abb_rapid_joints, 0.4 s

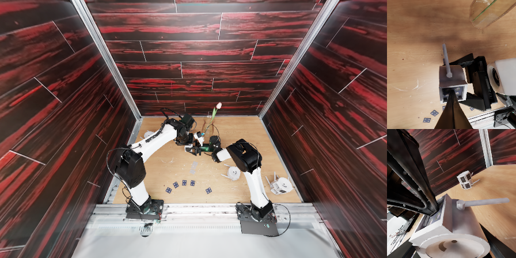R joints 33 132 61 68 -56 28, 342 87 99, 1 100 -4, 87 -3 -50, 72. L joints -32 104 90 -60 2 -32, 339 88 152, 23 -18 -96, -3 -98 18, 0. Camera -58 26 795, 63 4 -78, 5 -100 -1
T_ROB_R: MoveAbsJ [32.7,131.7,61.2,68.1,-56.3,27.9], vmax, fine, tool0;
T_ROB_R: g_MoveTo 71.7;
T_ROB_L: MoveAbsJ [-31.9,103.5,90.1,-59.9,2.0,-32.1], vmax, fine, tool0;
T_ROB_L: g_MoveTo 0.0;

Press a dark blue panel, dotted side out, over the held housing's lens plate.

T_ROB_R: MoveAbsJ [33.1,131.7,60.8,70.3,-56.1,28.3], vmax, fine, tool0;
T_ROB_R: g_MoveTo 30.6;
T_ROB_L: MoveAbsJ [-31.2,107.2,88.1,-57.8,2.7,-31.1], vmax, fine, tool0;
